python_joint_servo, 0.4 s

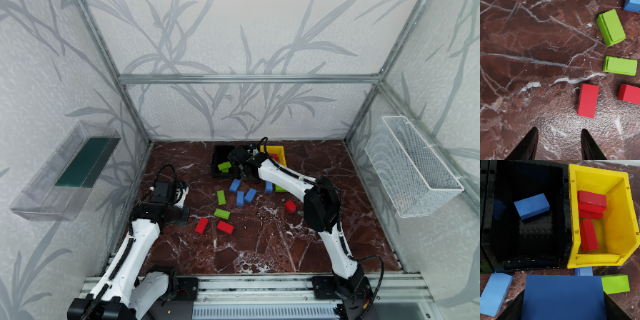R joints 44 130 114 -55 33 38, 437 -20 124, 58 -20 -79, -8 -98 19, 63. L joints -5 56 44 -53 3 6, 227 273 137, 41 -9 -91, -21 -98 0, 41. Camera -122 55 884, 64 0 -77, -1 -100 0
right.servo_j([0.770, 2.263, 1.995, -0.953, 0.577, 0.671])
right.gripper.move(0.063)
left.servo_j([-0.080, 0.980, 0.769, -0.917, 0.059, 0.097])
left.gripper.move(0.041)

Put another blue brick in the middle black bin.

right.servo_j([0.632, 2.317, 2.107, -0.842, 0.163, -0.175])
right.gripper.move(0.022)
left.gripper.move(0.040)
